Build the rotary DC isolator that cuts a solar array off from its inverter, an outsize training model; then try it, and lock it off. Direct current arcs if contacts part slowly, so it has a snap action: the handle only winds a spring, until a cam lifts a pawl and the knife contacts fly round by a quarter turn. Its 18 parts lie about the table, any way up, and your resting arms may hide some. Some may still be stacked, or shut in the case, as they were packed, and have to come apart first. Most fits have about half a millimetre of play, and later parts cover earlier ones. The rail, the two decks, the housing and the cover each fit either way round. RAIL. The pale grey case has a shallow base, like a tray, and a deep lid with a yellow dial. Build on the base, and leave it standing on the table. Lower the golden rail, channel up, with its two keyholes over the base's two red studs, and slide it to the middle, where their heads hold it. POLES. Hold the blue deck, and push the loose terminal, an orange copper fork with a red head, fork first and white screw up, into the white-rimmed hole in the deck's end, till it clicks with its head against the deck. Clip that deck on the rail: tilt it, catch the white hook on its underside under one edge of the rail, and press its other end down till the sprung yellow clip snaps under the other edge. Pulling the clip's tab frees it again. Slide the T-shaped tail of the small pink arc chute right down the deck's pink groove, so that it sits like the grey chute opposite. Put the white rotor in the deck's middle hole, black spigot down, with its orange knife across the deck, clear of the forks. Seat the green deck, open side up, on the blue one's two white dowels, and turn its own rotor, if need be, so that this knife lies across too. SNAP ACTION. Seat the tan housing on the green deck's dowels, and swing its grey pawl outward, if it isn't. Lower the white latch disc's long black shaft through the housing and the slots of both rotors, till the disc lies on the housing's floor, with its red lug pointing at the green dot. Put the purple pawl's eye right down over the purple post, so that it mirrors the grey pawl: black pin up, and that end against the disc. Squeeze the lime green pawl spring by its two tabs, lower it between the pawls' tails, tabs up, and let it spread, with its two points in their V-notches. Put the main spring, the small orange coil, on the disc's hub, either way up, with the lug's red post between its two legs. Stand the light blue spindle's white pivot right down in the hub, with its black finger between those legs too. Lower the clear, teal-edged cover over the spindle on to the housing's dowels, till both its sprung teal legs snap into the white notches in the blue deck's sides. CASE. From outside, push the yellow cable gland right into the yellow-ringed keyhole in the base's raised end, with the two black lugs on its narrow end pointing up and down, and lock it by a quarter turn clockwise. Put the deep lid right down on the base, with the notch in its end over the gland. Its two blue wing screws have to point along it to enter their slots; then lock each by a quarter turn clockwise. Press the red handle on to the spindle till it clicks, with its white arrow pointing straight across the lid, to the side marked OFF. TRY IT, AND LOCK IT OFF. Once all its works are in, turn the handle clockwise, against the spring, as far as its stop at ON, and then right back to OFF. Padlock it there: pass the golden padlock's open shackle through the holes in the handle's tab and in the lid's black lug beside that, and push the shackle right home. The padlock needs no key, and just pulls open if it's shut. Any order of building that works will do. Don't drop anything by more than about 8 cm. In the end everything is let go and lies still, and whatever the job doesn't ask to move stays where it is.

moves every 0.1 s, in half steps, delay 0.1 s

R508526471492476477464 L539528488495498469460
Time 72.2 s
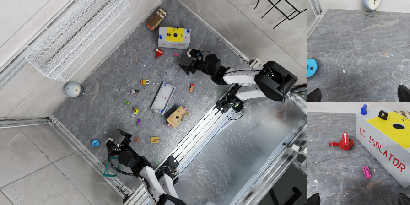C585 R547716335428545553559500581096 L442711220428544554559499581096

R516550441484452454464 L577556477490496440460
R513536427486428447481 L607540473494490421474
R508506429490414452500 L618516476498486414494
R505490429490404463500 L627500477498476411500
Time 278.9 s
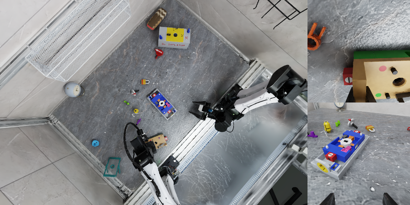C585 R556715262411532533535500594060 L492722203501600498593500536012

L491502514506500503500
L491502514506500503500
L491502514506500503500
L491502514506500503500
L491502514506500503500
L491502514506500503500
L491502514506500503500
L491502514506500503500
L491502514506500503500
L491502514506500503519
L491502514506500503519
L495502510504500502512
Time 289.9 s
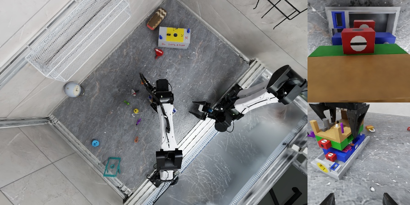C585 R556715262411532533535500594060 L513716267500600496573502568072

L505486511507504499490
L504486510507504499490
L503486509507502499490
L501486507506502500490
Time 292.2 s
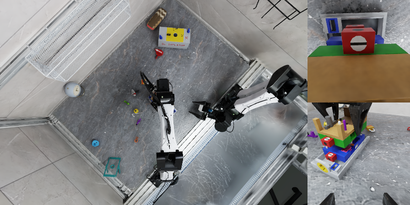C585 R556715262411532533535500594060 L513714269500600501575499567072

L500524489
L500518492
L500514494
L499514493
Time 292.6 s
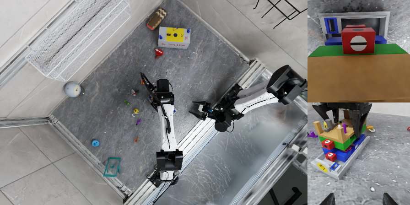C585 R556715262411532533535500594060 L513716269500600501575499567072

L500512492
L500512492
L500510492
L499506496
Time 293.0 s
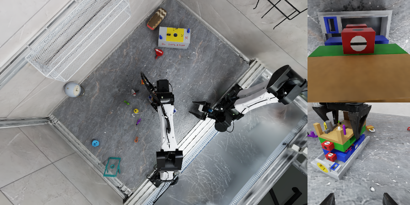C585 R556715262411532533535500594060 L513717268500600500575500567072

hold
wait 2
L500504500
L497508500
L497512500
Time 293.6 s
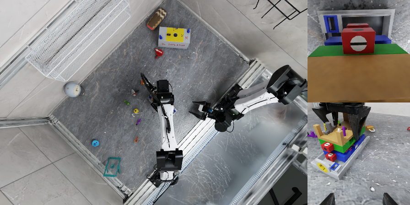C585 R556715262411532533535500594060 L513718268500600500574500567072

L497516500
L499518499
L499520499
L497516500
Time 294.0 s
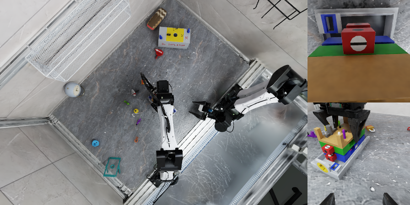C585 R556715262411532533535500594060 L513720268501600500574500567072

L499510499
L499508499
L497508500
L499508499
L499508499
L499508499
L499508499
L499508499
L499508499
L499508499
L499508499
L500508500
L500508500499500501515
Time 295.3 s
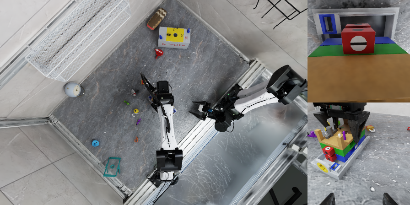C585 R556715262411532533535500594060 L513720268501600500574499567072

L500506500499500501515
L499506499499500501514
L497504497
L499504496
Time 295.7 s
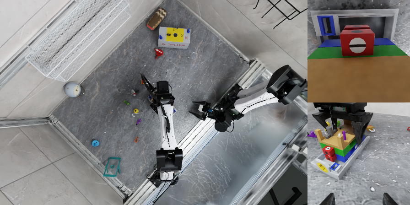C585 R556715262411532533535500594060 L513721268501600501574499567086

L499504496
L499494493
L499486487494500500500
L499466487494500500500
L500446492
L499430499
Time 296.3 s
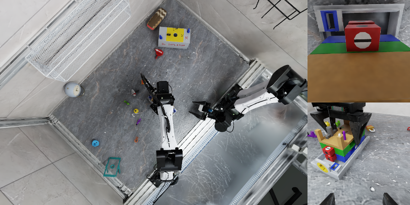C585 R556715262411532533535500594060 L513720267501600499574500567086

L497424497
L495430489
L495432483500500500500
L496444484500500500460
